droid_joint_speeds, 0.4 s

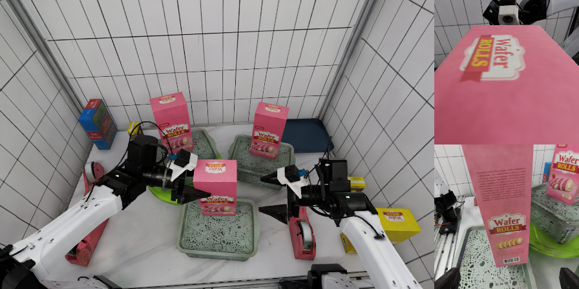R joints -2 54 43 -35 -73 -44, 207 -151 254, 23 95 -21, 97 -24 -2, 92. L joints -29 78 61 -12 64 29, 228 4 292, -11 -97 -21, -99 12 -3, 61. Camera -94 -15 818, 66 -2 -75, -6 -100 -2

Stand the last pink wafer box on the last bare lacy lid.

[0.00, 0.00, 0.00, 0.00, 0.00, 0.00, 0.00, 0.00, 0.01, -0.02, 0.03, 0.01, -0.01, 0.45]
